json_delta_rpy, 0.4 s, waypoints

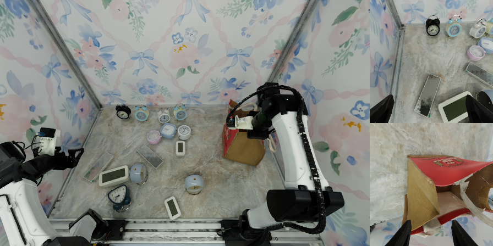R 326 -325 280, 32 -4 -95, 94 -11 32, 52. L 244 410 261, 80 -6 -60, -7 -100 0, 92. Camera -46 -48 796, 63 0 -78, 0 -100 0

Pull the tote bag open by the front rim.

{"right": {"position": {"x": 3.0, "y": -4.5, "z": 2.4}, "rotation": {"roll": 2.5, "pitch": -2.4, "yaw": -3.8}, "grip": 0.00}, "left": {"position": {"x": -0.1, "y": -0.2, "z": 0.0}, "rotation": {"roll": 0.0, "pitch": 0.1, "yaw": 0.0}}}
